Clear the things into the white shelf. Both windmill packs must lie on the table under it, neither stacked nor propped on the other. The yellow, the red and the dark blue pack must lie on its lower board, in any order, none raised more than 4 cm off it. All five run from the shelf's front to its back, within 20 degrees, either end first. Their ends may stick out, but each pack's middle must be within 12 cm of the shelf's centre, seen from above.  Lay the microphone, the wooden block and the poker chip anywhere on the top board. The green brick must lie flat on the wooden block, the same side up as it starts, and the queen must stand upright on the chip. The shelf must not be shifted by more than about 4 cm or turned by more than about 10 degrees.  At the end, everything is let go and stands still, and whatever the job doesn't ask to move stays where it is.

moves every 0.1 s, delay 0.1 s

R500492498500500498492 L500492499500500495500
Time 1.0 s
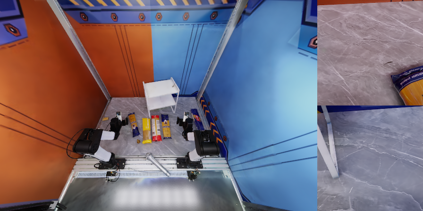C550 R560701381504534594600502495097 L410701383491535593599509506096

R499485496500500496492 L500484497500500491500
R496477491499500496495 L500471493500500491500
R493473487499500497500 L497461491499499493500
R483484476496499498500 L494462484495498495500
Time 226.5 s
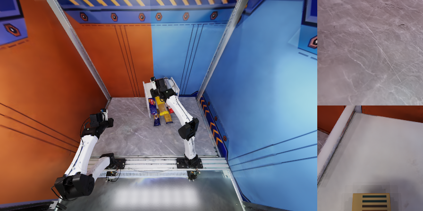C550 R486636407458549576587498549029 L400673357490567574599500513044

hold
hold
hold
hold
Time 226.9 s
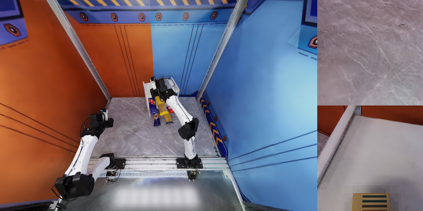C550 R486636408458549577587498549029 L400673357490567574599500513044

R501498499
R500496498
R499495498
R499496498
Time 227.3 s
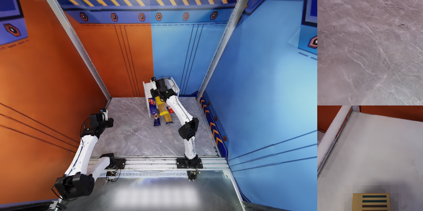C550 R486637408458549576587499549029 L400673357490567574599500513044

R500496498
R500496498
R500496498501500500517
R500496498501500500517
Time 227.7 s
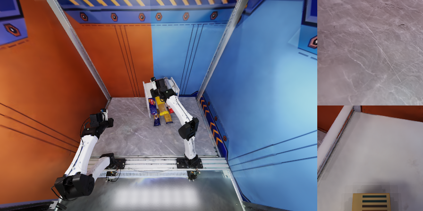C550 R486637408458549576587498549029 L400673357490567574599500513044

R501496498501500500515
R501496498
R501497498
R501498499
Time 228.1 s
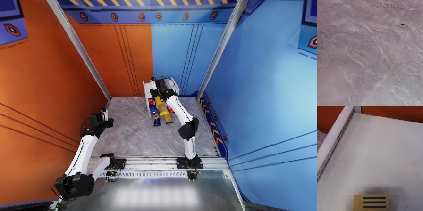C550 R486637408458549576587498549044 L400673357490567574599500513044

R503492494
R506486489
R512478481
R517471474
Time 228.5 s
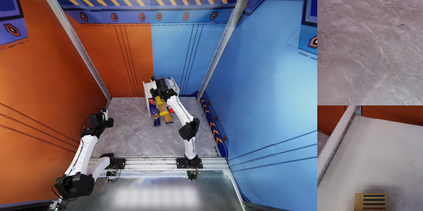C550 R487635406458548576587498549044 L400673357490567574599500513044

R523475467498498499500
R528483463497496498500
R537506459494493496500
R542527457490490494500
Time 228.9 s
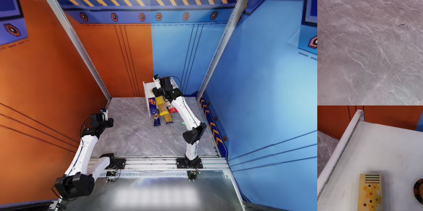C550 R494625396456547577586498551044 L400673357490567574599500513044

R546545457488487493500
R545549458488484493500
R547553462489482493500
R547552467490479493500
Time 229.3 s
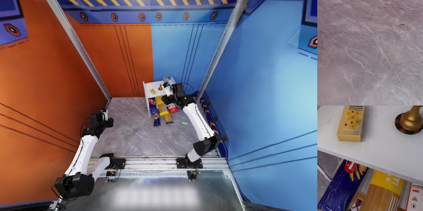C550 R512635383453557568581498558044 L400673357490567574599500513044

R549554474489477492500
R550555478489476492500
R550557481488475492500
R550561481487474492500
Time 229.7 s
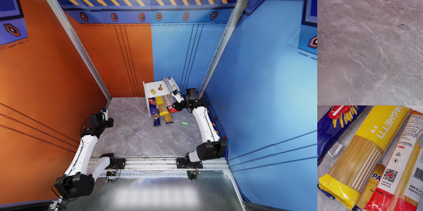C550 R533648377450565558572494569044 L400673357490567574599500513044

R549566484485473492500
R548569484484472492500
R546568484486472492500
R545562486488472492500
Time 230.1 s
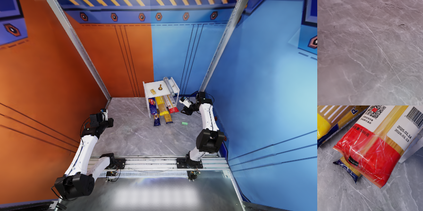C550 R553667376450576540557495582044 L400673357490567574599500513044

R543558487490473492500
R544558490491474491500
R539553489491477492500
R533547488491480493500
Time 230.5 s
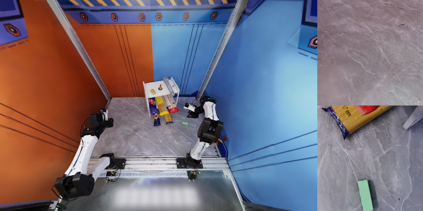C550 R569685376451583525537494593044 L400673357490567574599500513044

R523536487491485495500
R516528487491488497500
R508519488491492499500
R503514489491495501500
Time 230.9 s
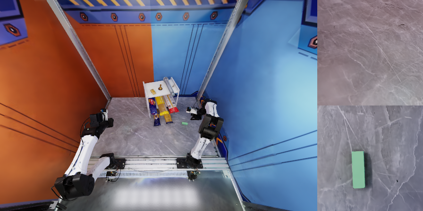C550 R577694376455588518523492597044 L400673357490567574599500513044

R499511488491498503500
R498509488490499504500
R497509488490500504500
R497509488490500504500
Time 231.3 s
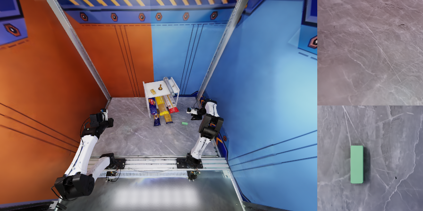C550 R578695376457588517519491598044 L400673357490567574599500513044

R497509487490501504500
R497506488492501504500
R497501491495500503500
R497498495
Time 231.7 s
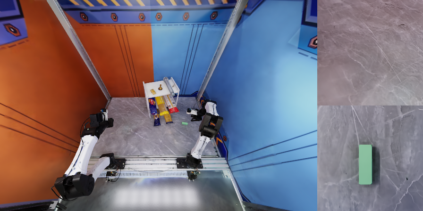C550 R578698374454588511520498598044 L400673357490567574599500513044

R498498498
hold
hold
hold
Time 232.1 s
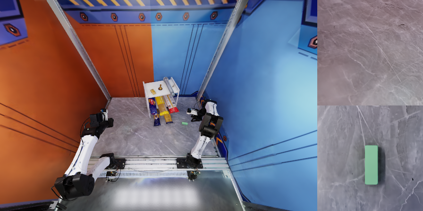C550 R578697372453588509520500598044 L400673357490567574599500513044

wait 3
R496508502502500507510
R492515503504500515510
R485528505506501527506
R479539505508501537500
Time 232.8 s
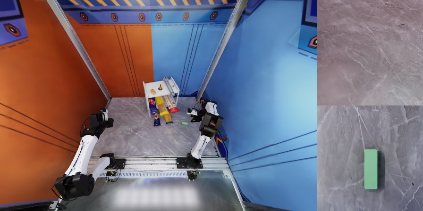C550 R577699373447584510520501598053 L400673357490567574599500513044

R475541508509500533500
R472537510510500527500
R475525511510500516500
R480518511509501509500
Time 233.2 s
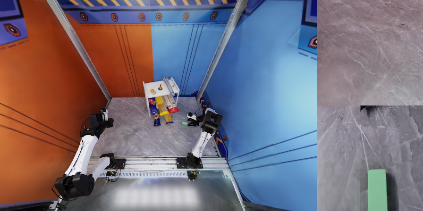C550 R572714372424564513521506598054 L400673357490567574599500513044

R484515509507500505500
R486516507505500504500
R489515504502501503500
R491514502
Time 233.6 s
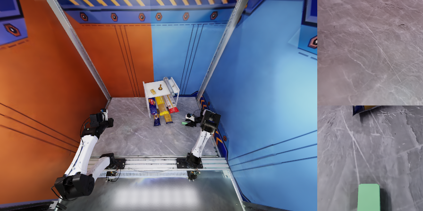C550 R568719375422560516520500598054 L400673357490567574599500513044

R492508501
R493505501
R493503500
R493502499499501503500
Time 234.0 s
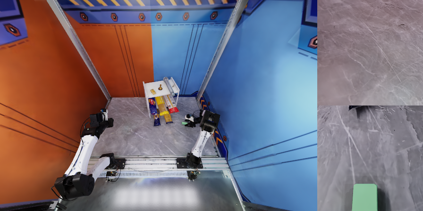C550 R568721375422560517520498598054 L400673357490567574599500513044

R493502498498501503500
R493502498498501503500
R494502498
R496501499
